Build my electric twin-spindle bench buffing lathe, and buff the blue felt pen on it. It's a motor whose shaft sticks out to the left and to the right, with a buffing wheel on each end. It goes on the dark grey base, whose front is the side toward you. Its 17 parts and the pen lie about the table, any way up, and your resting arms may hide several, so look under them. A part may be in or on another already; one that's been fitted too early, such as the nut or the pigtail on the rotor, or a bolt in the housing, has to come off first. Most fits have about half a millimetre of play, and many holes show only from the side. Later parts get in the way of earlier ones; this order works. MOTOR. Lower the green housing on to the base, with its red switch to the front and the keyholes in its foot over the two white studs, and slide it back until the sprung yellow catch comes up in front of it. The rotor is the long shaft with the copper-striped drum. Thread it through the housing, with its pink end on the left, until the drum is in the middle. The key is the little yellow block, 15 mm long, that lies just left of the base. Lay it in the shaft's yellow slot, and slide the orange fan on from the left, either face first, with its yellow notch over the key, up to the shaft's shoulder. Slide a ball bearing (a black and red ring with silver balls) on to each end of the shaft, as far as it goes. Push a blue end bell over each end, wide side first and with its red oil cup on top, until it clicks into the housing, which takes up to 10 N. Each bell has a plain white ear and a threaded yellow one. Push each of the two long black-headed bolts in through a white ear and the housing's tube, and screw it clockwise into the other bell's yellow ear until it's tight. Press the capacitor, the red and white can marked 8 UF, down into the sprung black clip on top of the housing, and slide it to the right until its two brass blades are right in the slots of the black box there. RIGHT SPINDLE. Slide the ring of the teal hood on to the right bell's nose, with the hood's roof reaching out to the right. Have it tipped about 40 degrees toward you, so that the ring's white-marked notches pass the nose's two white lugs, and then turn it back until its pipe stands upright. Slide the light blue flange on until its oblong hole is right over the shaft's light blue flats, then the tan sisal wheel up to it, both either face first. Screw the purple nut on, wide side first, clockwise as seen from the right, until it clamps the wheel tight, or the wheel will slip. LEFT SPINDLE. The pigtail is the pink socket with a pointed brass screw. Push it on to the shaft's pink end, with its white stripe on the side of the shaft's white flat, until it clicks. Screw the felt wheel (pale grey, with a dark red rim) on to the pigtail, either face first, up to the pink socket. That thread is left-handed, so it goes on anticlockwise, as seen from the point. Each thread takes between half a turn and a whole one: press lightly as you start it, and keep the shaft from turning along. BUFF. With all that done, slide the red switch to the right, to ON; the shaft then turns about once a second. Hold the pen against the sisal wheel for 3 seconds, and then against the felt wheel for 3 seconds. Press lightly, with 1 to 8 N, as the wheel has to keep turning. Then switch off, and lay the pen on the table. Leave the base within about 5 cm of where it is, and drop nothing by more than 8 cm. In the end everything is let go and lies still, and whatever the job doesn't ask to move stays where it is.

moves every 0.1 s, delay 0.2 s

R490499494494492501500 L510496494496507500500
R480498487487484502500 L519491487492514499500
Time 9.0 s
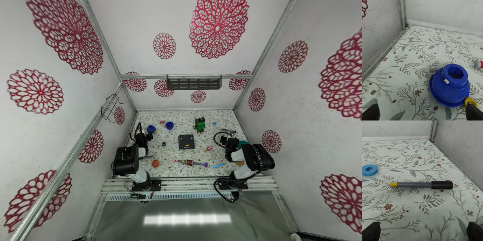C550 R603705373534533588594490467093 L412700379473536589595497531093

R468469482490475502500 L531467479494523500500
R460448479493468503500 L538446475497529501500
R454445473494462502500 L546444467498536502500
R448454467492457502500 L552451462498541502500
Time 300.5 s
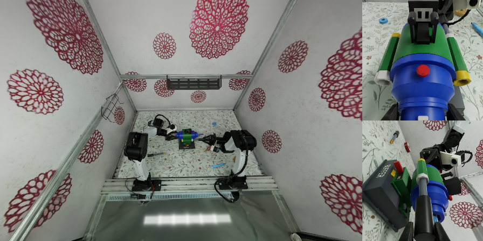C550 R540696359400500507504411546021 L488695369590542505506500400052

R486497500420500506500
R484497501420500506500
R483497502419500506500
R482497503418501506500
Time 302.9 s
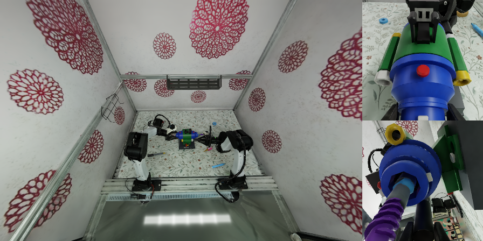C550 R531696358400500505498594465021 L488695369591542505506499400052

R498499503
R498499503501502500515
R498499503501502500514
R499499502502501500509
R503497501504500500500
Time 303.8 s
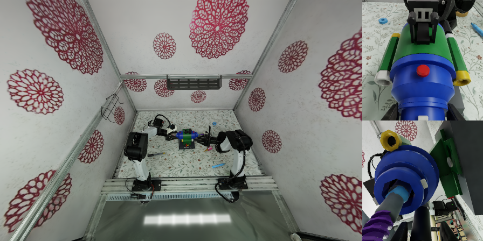C550 R529697359400500507498593463034 L488695368590542505506500400052

R505496499525499499500
R508497499546499497500
R509498499563500496500
R509498498572500495500
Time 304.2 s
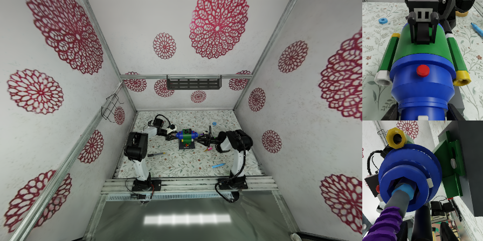C550 R531696359400500507499598479034 L488695368590542505506500400052

R506498497576499495500
R505499496579499494500
R503499496580499494500
R502499496580499494500
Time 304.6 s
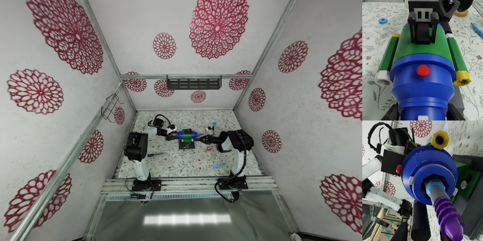C550 R533696360400500507503589546034 L488695368590542505506500400052

R501499496580500494500
R500499497580500494500
R500500497579500494500
R500500497579500494500
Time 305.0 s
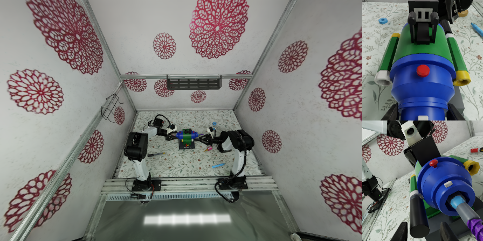C550 R533695360400500507506530595034 L488695368590542505506500400052

R500501497578500494500
R500501497578500494500
R499501497577500494500
R498501497577500494500
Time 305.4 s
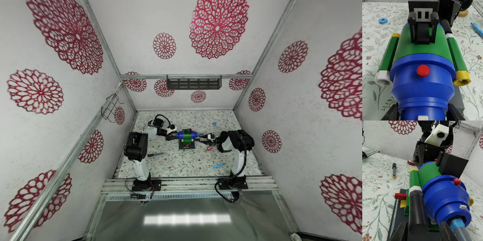C550 R533695360400500507506454589034 L488695368590542505506500400052

R496501496577500494500
R494502497576500494500
R492502497576500495500
R490502497576500495500
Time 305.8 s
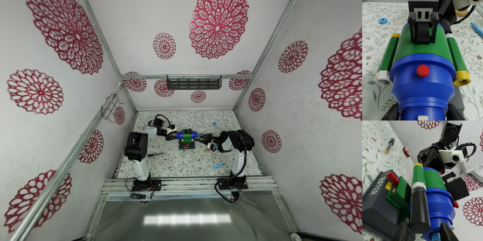C550 R533695359400500507502405531034 L488695368590542505506500400052

R492502497554500496500
R495504499532501498500
R497505500514501499500
R497505500505501499500
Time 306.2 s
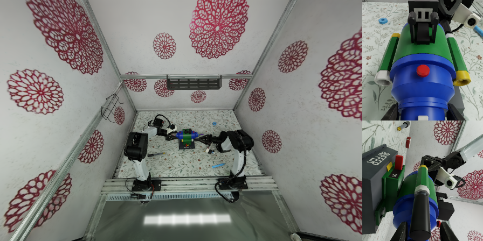C550 R532694358400500505499405470034 L488695368590542505506500400052

R497505500
R497505500
R498505500496500500500
R499504500495500500500
